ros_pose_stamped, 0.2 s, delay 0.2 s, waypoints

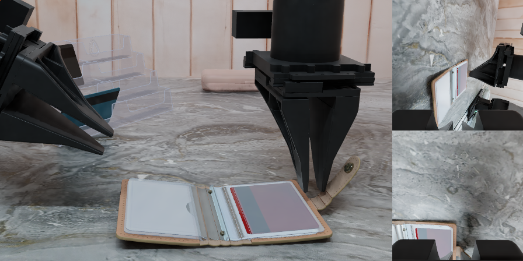R 206 -147 28, 0 1 -100, 11 -99 0, 11. L 184 24 68, 9 -87 -48, 6 -48 88, 13. Camera -190 -52 187, 96 0 -29, 0 -100 0
right_pose: {position: {x: 0.2055, y: -0.1471, z: 0.0279}, orientation: {x: -0.998, y: -0.055, z: -0.002, w: 0.002}}
right_gripper: {position: 0.0114}
left_pose: {position: {x: 0.1838, y: 0.0243, z: 0.0682}, orientation: {x: 0.860, y: 0.046, z: 0.023, w: 0.508}}
left_gripper: {position: 0.0131}

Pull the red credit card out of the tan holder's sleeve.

right_pose: {position: {x: 0.2017, y: -0.1470, z: 0.0153}, orientation: {x: -0.998, y: -0.055, z: 0.006, w: -0.006}}
right_gripper: {position: 0.0130}
left_pose: {position: {x: 0.1842, y: 0.0242, z: 0.0680}, orientation: {x: 0.860, y: 0.042, z: 0.026, w: 0.508}}
left_gripper: {position: 0.0140}
